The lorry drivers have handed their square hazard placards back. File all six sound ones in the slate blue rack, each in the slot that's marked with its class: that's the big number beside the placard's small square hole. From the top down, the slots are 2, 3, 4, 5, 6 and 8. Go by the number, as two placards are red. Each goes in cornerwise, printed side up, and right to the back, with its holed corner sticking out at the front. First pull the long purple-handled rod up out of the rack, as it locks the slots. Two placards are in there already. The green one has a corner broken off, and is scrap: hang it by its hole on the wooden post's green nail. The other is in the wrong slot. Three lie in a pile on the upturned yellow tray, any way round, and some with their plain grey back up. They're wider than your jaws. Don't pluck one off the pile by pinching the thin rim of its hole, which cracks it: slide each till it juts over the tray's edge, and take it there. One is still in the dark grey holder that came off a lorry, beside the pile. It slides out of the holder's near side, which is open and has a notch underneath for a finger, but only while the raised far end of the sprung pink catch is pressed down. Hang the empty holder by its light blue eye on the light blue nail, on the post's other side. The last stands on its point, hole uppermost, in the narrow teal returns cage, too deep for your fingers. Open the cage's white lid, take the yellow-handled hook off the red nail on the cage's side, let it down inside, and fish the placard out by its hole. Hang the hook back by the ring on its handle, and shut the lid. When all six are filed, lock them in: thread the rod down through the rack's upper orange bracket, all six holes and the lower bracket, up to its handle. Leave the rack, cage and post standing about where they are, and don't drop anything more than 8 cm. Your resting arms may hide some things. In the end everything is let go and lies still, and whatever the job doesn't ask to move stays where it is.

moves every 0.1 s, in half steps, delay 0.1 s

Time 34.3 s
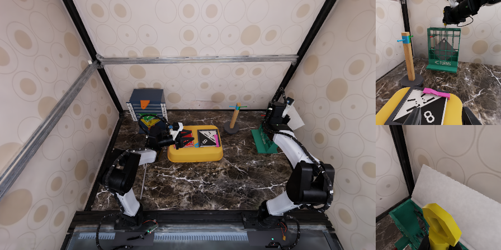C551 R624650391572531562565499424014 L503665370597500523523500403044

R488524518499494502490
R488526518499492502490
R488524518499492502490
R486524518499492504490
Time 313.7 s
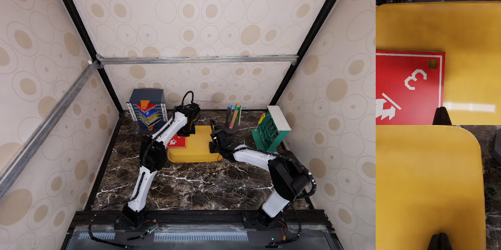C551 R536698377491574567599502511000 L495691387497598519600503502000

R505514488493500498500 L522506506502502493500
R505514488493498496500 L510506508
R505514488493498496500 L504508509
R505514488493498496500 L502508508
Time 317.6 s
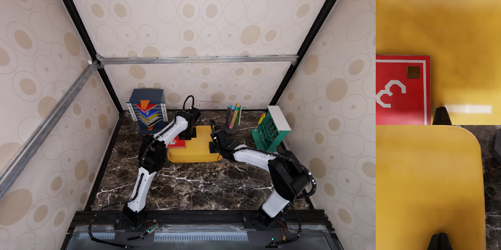C551 R536699377491574567599502511000 L495699386500598519600500502000

R505514488493500498500 L473502507
R506514490495500497500 L473504507
R506514490495500497500 L481504507
R505514488495498495500 L487504507
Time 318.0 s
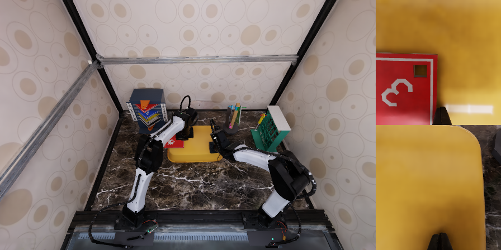C551 R536699377491574567599502511000 L491699386500598519600499502000

R505514488495500497500 L494502508
R505514488495500497500 L496504507
R505514488495500497500 L496504507
R506514490495500495500 L496504507
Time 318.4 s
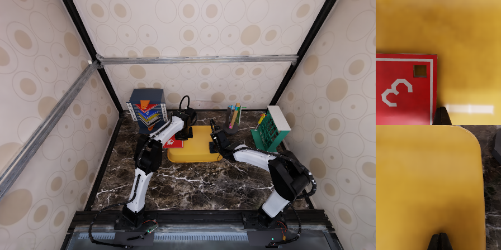C551 R536699377491574567599502511000 L491699386500598520600499502000

R506514490495500495500 L496504507
R506514490495500497500 L496502507
R506514490495500497500 L497504505
R506514490495500495500
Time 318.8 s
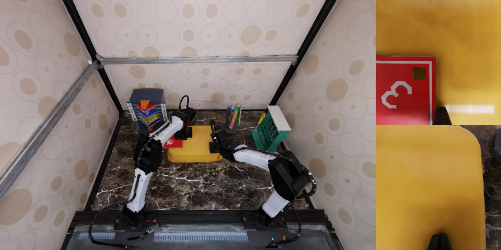C551 R536699377491574567599502511000 L490699387501598520600499501000

R505514488495498495500
R506514490495500497500
R506514490495500497500
R505514488495500497500
R505514488495498495500
R505514488495500495500
R505514488495500495500 L505492495497500503500
R506514490495500497500 L508480492495500503500
R508514490495500495500 L515454494497500503500
R506514490495500495500 L523432500500500500500
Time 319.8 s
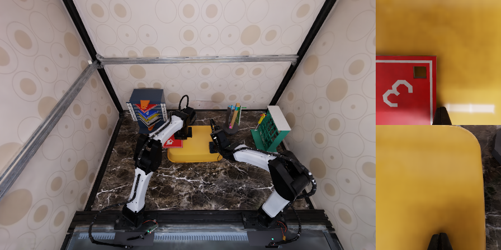C551 R536698377491574567599502511000 L491697387500598519600500501000

R506514490495500497500 L513428501507496486514
R506514490495500495500 L505436497510494475508
R506514490495500495500 L484454486511490462513
R506514490495500495500 L477442492519486447506
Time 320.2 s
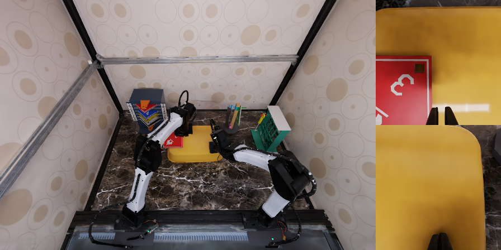C551 R536698377491574567599502511000 L490692386506598520600494502010

R508514490495500495500 L469430502525484440515
R508514490495500495500 L476426511530484434510
R506514490495500495500 L489434511530486434515
R506514490495500495500 L491444506529488437510
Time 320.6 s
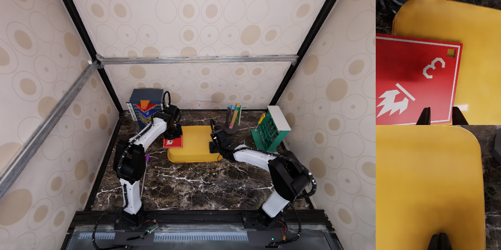C551 R536698377491574567599502511000 L479688383526592529594470513030

R506514490495500497500 L495446505527490437508
R506514490495500497500 L495442505529490437500
R506514490495500495500 L493438506531490436500
R505516488495500495500 L493436504531490438500
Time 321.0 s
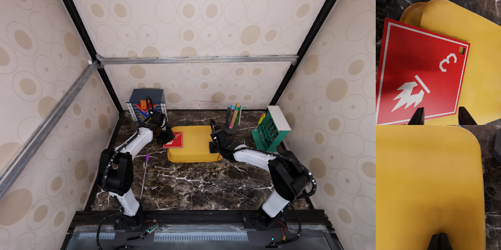C551 R536698377491574567599502511000 L472688379544581539582446519037

R506514490495500495500 L495434505533492437500
R508514490495500495500 L495434505533492437500
R508514490495500495500 L495434503534492439500
R506514490495500495500 L492432502534494439500
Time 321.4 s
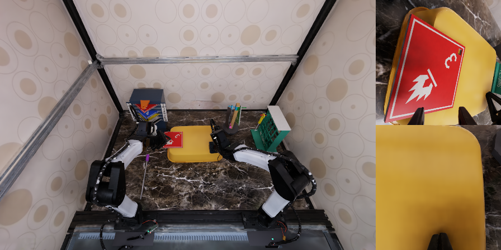C551 R536698377491574567599502511000 L466688376558565550563426522037

R506514490495500497500 L490430501534494441500
R506514490495500497500 L487428499537494443500
R506514490495500495500 L488430495538496447500
R506516490495500495500 L486432493538496449500
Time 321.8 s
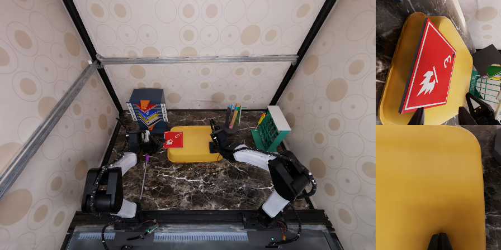C551 R536698377491574567599502511000 L461688373565545561541411522037

R506514490495500495500 L485434491539498452500
R506514490495500497500 L484438488540500454500
R506514490495500495500 L487458483540502463500
R506514490495500495500 L488478476535504468500
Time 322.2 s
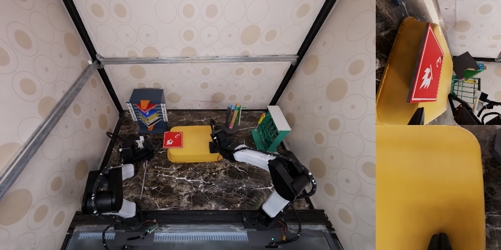C551 R536698377491574567599502511000 L456689370567525570519403516037

R506514490495500495500 L490502472529504478500
R508514490495500497500 L491516473527504485500
R508514490495500495500 L508508500523504492500
R506514490495500495500 L526494528519506495500
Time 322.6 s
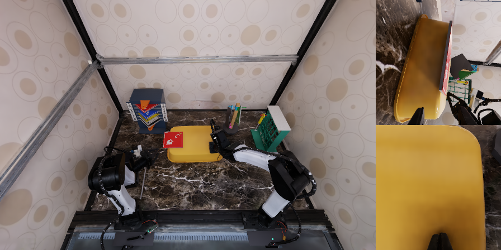C551 R536698377491574567599502511000 L453701364567519572508402518037

R505514488495498497500 L531468539522508498500
R506514490495500495500 L530464542523508500500
R506516490495500495500 L518470528516504500500
R505514488495500497500 L511476520512502499500
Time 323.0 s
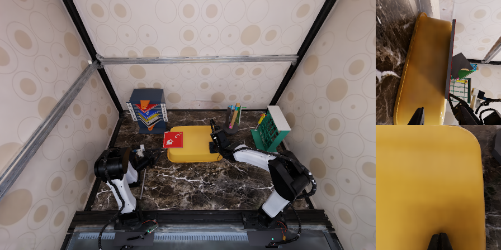C551 R536698377491574567599502511000 L457700368569515571508401512037

R506514490495500495500 L510478514510502499500
R506514490495500495500 L507478513510504499500
R506516490495500495500 L509480512510504499500
R508514490495500495500 L509480512510504499500
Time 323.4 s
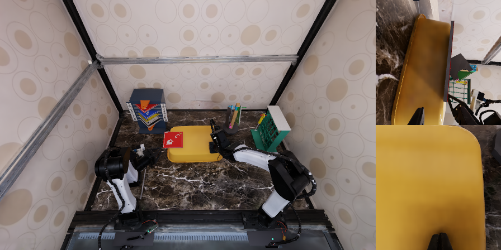C551 R536698377491574567599502511000 L456699369568514572508401512037

R508514490495500495500 L509482510510504499500
R508514490495500495500 L505488505506504500500
R506514490495500495500 L502496501
R506516490495500495500
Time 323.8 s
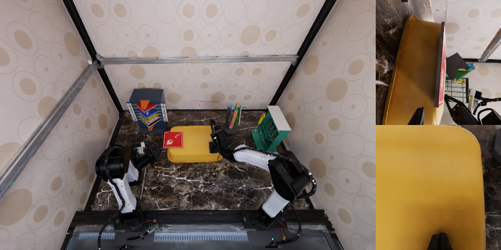C551 R536698377491574567599502511000 L457697370569511571508401508037

R506514490495500495500
R506514490495500495500
R508514490495500497500
R508514490495500497500
R506514490495500495500
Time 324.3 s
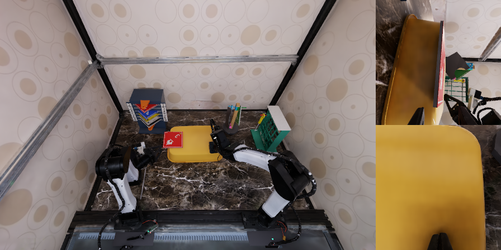C551 R536698377491574567599502511000 L458697370570511571508401508037

R505516488495498495500
R506514490495500495500
R506514490495500495500 L507502511
R506514490495500497500 L513504519
R506514490495500497500 L522506527
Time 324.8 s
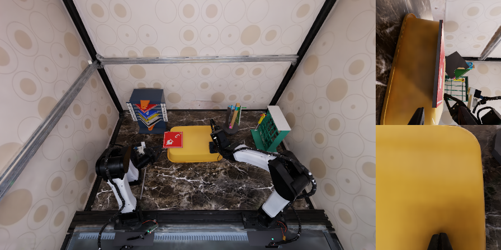C551 R536698377491574567599502511000 L459696371571510570508401506037

R506516490495500495500 L520510530
R505514488495498495500 L520514528496494499488
R506514490495500495500 L518516528496494499488
R506514490495500497500 L509514520496492499494
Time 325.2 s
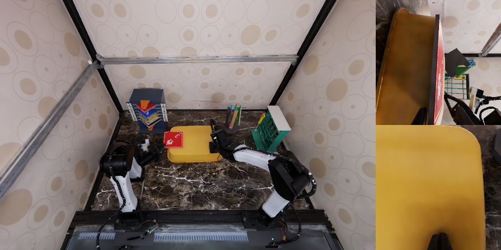C551 R536698377491574567599502511000 L464698375573510568509401506026

R506514490493500498500 L500506515496492499500
R506514490495500495500 L494502510498492499500
R505514488495498495500 L492500508498492499500
R505514488495498497500 L493502506498492499500
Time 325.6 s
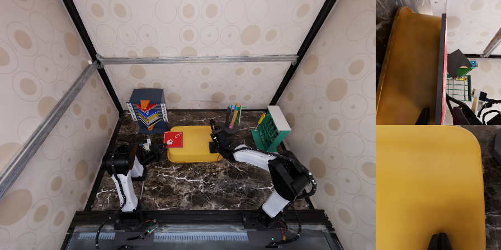C551 R536698377491574567599502511000 L465699376572511568509401506026

R506516490495500495500 L493502506498494499500
R505514488493500498500 L495500503
R505514488493500498500 L497500503
R506516490495500495500
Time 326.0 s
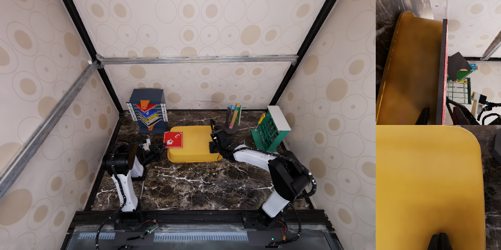C551 R536698377491574567599502511000 L464699376571511570509401507026

R505514488495498495500
R505514488495498495500
R506514490495500495500
R506514490493500498500
R509504485493500496500 L500500500500500500483
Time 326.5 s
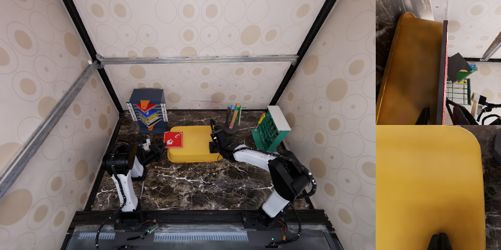C551 R536698377491574567599502511000 L464699377571511570508401507026

R510494483490498494500 L500500500500500500483
R508470481490498494500 L499478498496498499482
R506444482491498496500 L499456498493498498491
R499414480494500518514 L511422493495496495494
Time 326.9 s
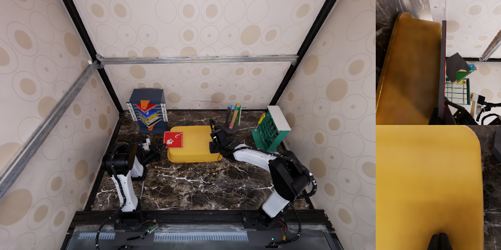C551 R537698375493578562599499512000 L464694377570509570508400504005

R492384484502502541509 L524412488494494493500
R490362478512508576523 L561418472498494492500
R487338483524514605515 L590436458498494492500
R489332482529518618528 L608460447494494493496
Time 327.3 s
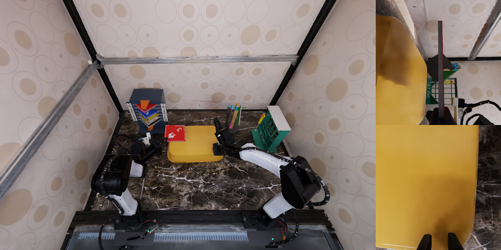C551 R541694363479584550598520507025 L474678374571504570505400500005

R479326491535520625519 L605466450494490493496
R468324502539518624522 L595456454498488494496
R466326503542518621512 L590450458500488494496
R463326508545518616506 L567458470500490494496
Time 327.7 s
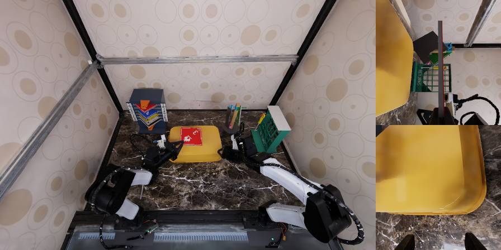C551 R543687354450568554576564490055 L495672362574503567502400501005

R463324508549518613500 L547460483503492495496
R461322510551520608500 L517468502505490495496
R463318510553522608500 L502472508505492495496
R460320506554520604500 L496472507505494495496
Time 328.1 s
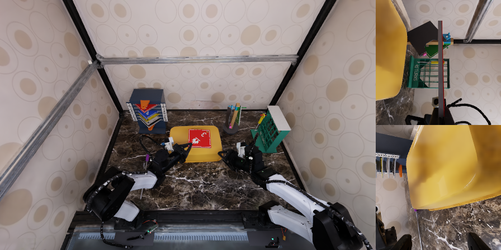C551 R539685348435544562541589480055 L501670360573503568502400502005

R461322502556518601500 L499472504505496495496
R459336525551516577500 L501472502505498497496
R458350546548514558500 L501472502507498496496
R472346549549514545500 L500474500507500496496
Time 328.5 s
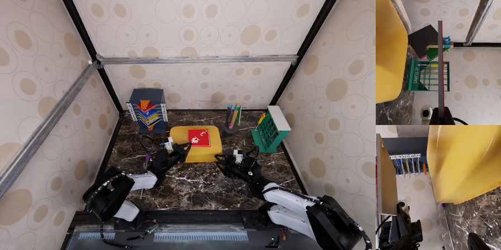C551 R531686345428528564517596477055 L501669360572502570501400502005

R487340543551512538500 L502482499
R496328538555512537500 L502490499
R497334536554510533500 L502492499
R499344533551510530500 L499494498
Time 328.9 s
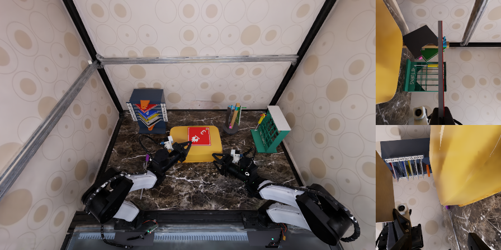C551 R530686347429525565513597478055 L501667360572501570500400501005

R498348532549510530500 L499496498
R498360525546508527500
R500392515537506521500
R500428506527502516500
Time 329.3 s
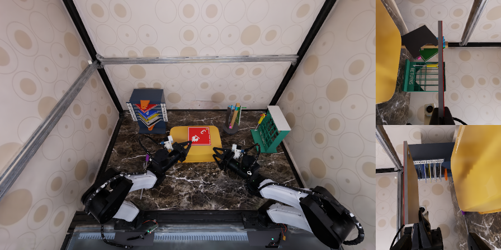C551 R530672351430510571505599491055 L501667360572500570500400500005

R499454502520500511500
R498466501514500507500
R498478501510500506500
R498490501
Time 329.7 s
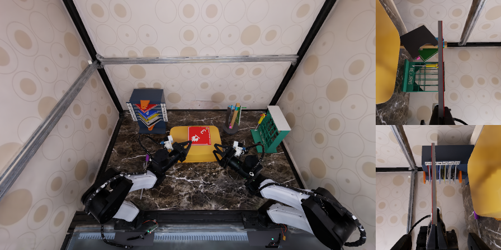C551 R530667351430502572501600498055 L501666360572499570500400499005

R500496500
hold
R499506498
R499508498
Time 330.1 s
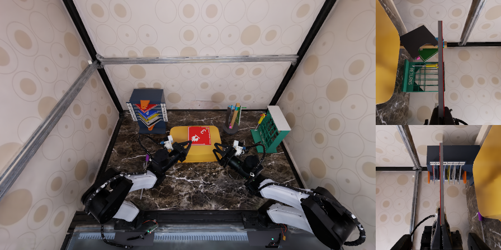C551 R530666351430499572499600500055 L501666360572499570500400499005

R499508498
R499508498
R499506498
R499506498
R500506500
R500506500
R492504510
R485500521502502499500
R468496535502502499495
R457482549507502502495
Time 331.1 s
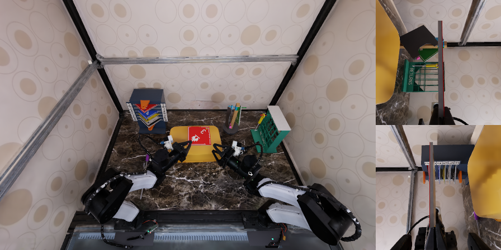C551 R527670353430504571502600496054 L501666360572499570500400499005

R456472551509502504475
R461472548509502504477
R479474528509502504488
R490478517509502504500
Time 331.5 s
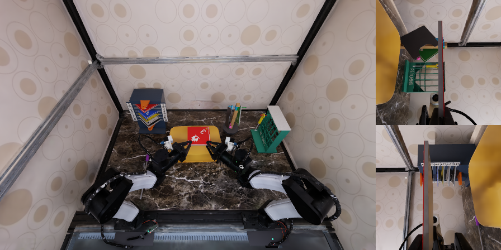C551 R520669360430504571502600497029 L501667360571500570500400499005

R500482506507502504500
R500482506507502502500
R500484506507502502472
R499484504505502503472
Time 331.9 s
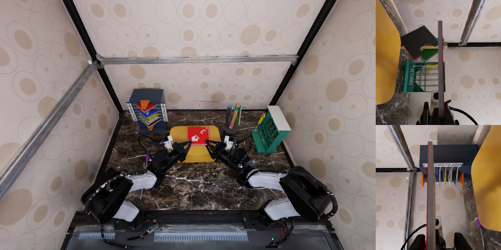C551 R520668360430502571501600498010 L501667360571500570501400500005

R499488504504502501490
R501496504
R501496504
R501496504
R501496504
R501498504
hold
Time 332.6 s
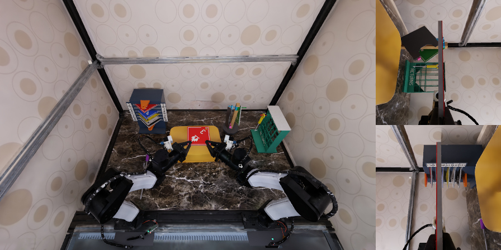C551 R520667361430500571500600500005 L501667360571499570500400499005

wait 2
L502500499498500501526
L502500499498500501526
L502500499498500501518
R498502494
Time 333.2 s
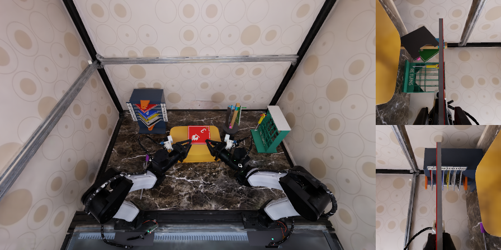C551 R521667362432500573501600501005 L501667360571499570500400499029

R496502493496494501496
R496502493496494501496
R496502493496494501496 L492500492498500501505
R497500495 L483500482498500501505
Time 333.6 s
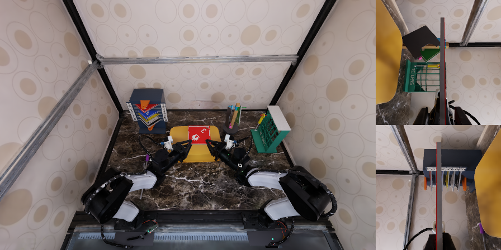C551 R520667362432501573502600500005 L501667360571501570501400500032

R498498494 L461502463498502501514
R499496496 L444516446496502501512
R499496496517498485496 L439524442495502503516
R499496496535500468496 L441522449495500503510
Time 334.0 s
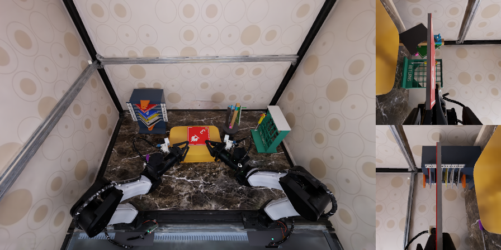C551 R520668361430502571502600500005 L495665352572498569499400498050

R501496498561502440496 L471516477495500503505
R502496499580502421496 L501518502495500503500
R504496501590504410496 L509526512493500504500
R502496499595504405496 L507518511495500503500
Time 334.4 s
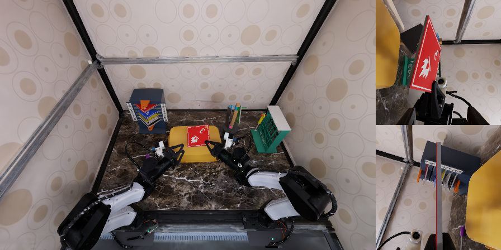C551 R520668361430502571532590529005 L492667350572501570500400500055

R502496499597502404496 L500496506
R504496501598504402496 L499492504
R504496501598504402496 L499492504
R502498499598504402496 L499492504
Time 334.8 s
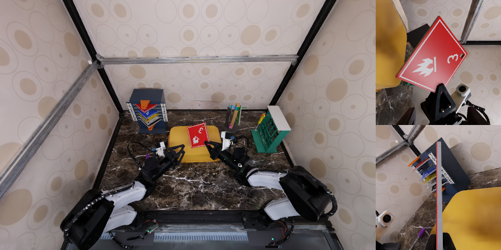C551 R520668361430501572564546561005 L492667351572501570501400501055

R504498501598504402496 L499494504
R504498501598504402496 L499496502
R504498501598504402496
R502498501598504402496
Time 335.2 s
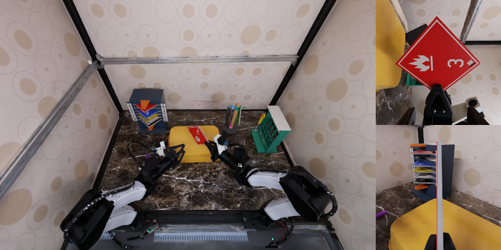C551 R520668361430501572571483569005 L492666351572500570500400500055

R502500501598504402496
R504500501596504402496
R504500501597504404496
R504500501595504405496
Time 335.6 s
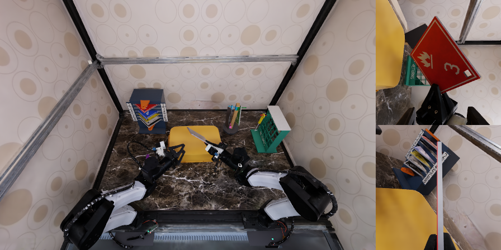C551 R520668361430501572548426548005 L492666351572500570500400500055

R502500501590502410496
R502500501585502415496
R502500499566502435496
R502500499546502455496
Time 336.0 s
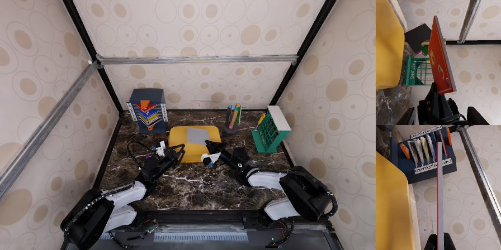C551 R520668361430501571512401512005 L492666351572500569500400500055

R502500501528502474496
R504500501517502485496
R502500501510502491496
R502500501505502497496
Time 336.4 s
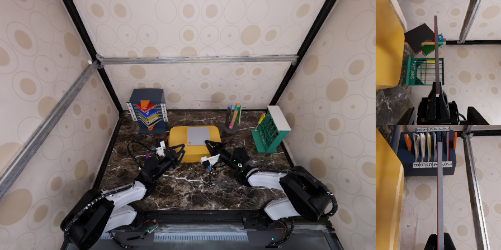C551 R520668361430501571501400502005 L492666351572500569500400500055

hold
hold
hold
L506500507
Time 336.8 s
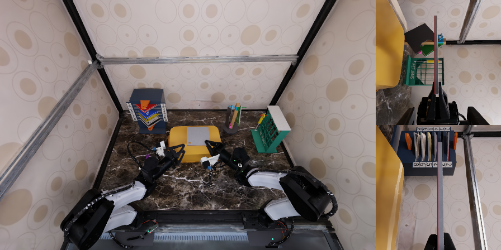C551 R520668361430500571500400501005 L492666351572500569500400500055

L509498512502498499500
L521498525
L529492538501496498500
R502504499 L534490541501496498489
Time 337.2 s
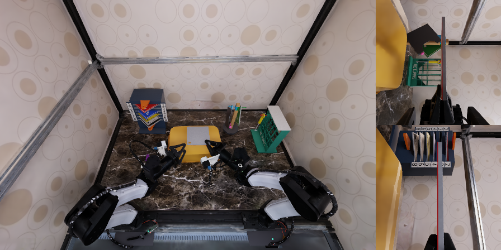C551 R520667361430499571501400500005 L495668354572502569501400501055

R502506499 L533488537503496497489
R502506499 L528490534503496497477
R501506498 L527492532501496498483
R500506500 L516492521501496498492
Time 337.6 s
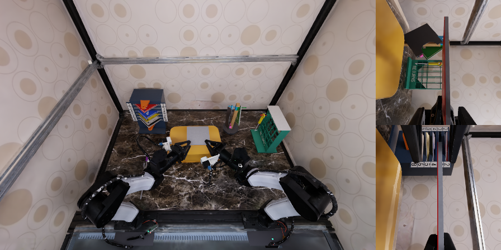C551 R520667361430499571501400500005 L500668360573502569501400501028

R500504500 L509492510
L499494504
L499498504
L499498504500496500472
